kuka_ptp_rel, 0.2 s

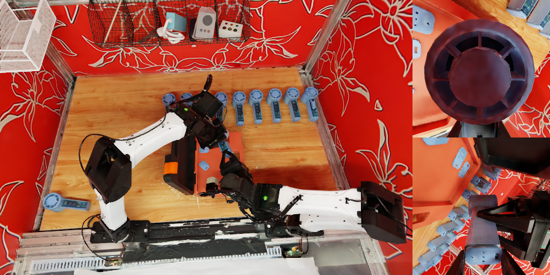R joints 72 65 27 3 54 -91, 214 -81 147, 92 20 -35, 18 57 80, 39. L joints -46 109 89 -45 19 -72, 280 -62 127, 4 -53 -85, 37 -78 50, 30. Camera -103 5 888, 47 -1 -88, -3 -100 0

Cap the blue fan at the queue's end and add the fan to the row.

R: PTP_REL {A1 0.34, A2 -0.27, A3 0.10, A4 -0.57, A5 0.29, A6 0.30}
R: GRIP(32.0)
L: PTP_REL {A1 0.01, A2 -0.04, A3 -0.10, A4 0.02, A5 0.00, A6 0.02}
L: GRIP(0.0)
